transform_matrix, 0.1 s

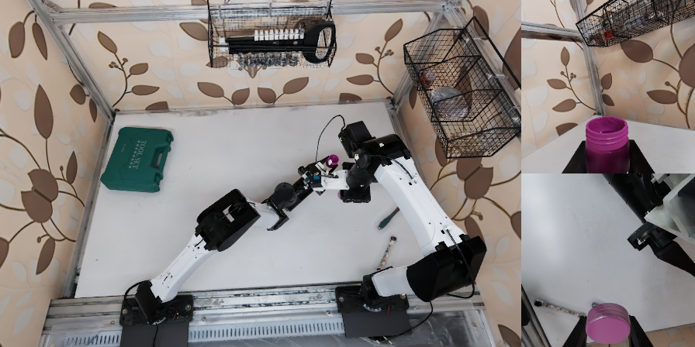R 243 -234 199, 11 4 -99, 99 -12 10, 34. L 371 -221 150, 55 -78 30, -77 -61 -19, 32. Camera -126 13 964, 50 -2 -86, -5 -100 -1
right matrix: 0.118 0.987 0.106 0.243 0.991 -0.123 0.044 -0.234 0.057 0.100 -0.993 0.199; gripper: 0.034
left matrix: -0.327 -0.768 0.551 0.371 0.126 -0.613 -0.780 -0.221 0.937 -0.186 0.297 0.150; gripper: 0.032

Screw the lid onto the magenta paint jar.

right matrix: 0.070 0.994 0.079 0.259 0.996 -0.074 0.055 -0.264 0.061 0.074 -0.995 0.215; gripper: 0.000
left matrix: -0.339 -0.785 0.518 0.352 0.146 -0.588 -0.796 -0.236 0.930 -0.194 0.314 0.158; gripper: 0.000
